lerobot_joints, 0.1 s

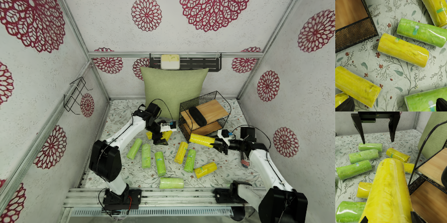R joints -9 63 39 -37 -69 -59, 236 -184 199, 33 89 -31, 94 -34 4, 40. L joints -26 97 82 -60 33 60, 281 65 171, -5 -57 -82, -100 3 4, 92. Camera -115 61 898, 63 -1 -78, -1 -100 0
{"right_j1.pos": -8.8, "right_j2.pos": 62.8, "right_j3.pos": 38.8, "right_j4.pos": -37.2, "right_j5.pos": -68.7, "right_j6.pos": -59.5, "right_grip.pos": 42, "left_j1.pos": -26.1, "left_j2.pos": 97.3, "left_j3.pos": 81.7, "left_j4.pos": -60.1, "left_j5.pos": 32.6, "left_j6.pos": 60.2, "left_grip.pos": 98}

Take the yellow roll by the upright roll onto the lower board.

{"right_j1.pos": -17.9, "right_j2.pos": 67.0, "right_j3.pos": 35.3, "right_j4.pos": -45.9, "right_j5.pos": -72.1, "right_j6.pos": -75.3, "right_grip.pos": 0, "left_j1.pos": -21.4, "left_j2.pos": 96.5, "left_j3.pos": 77.9, "left_j4.pos": -54.9, "left_j5.pos": 30.9, "left_j6.pos": 59.1, "left_grip.pos": 99}
